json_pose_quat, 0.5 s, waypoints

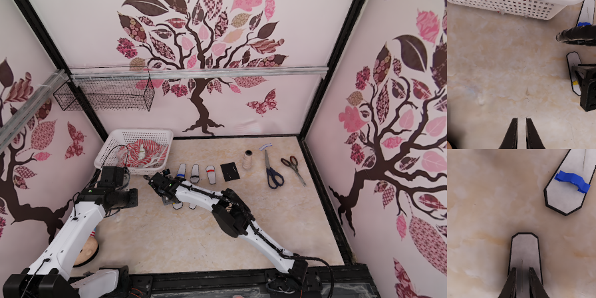R 362 166 18, 45 16 -88, 36 -93 1, 15. L 276 301 151, 45 3 -89, 8 -100 0, 12. Camera -128 -49 894, 66 -3 -75, -4 -100 0
{"right": {"position": [0.362, 0.166, 0.018], "rotation": [0.041, -0.952, -0.176, -0.245], "gripper": 0.015}, "left": {"position": [0.276, 0.301, 0.151], "rotation": [0.008, -0.972, -0.042, -0.233], "gripper": 0.012}}

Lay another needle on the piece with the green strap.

{"right": {"position": [0.355, 0.132, 0.091], "rotation": [0.059, -0.943, -0.202, -0.256], "gripper": 0.016}, "left": {"position": [0.276, 0.301, 0.150], "rotation": [0.008, -0.971, -0.042, -0.233]}}
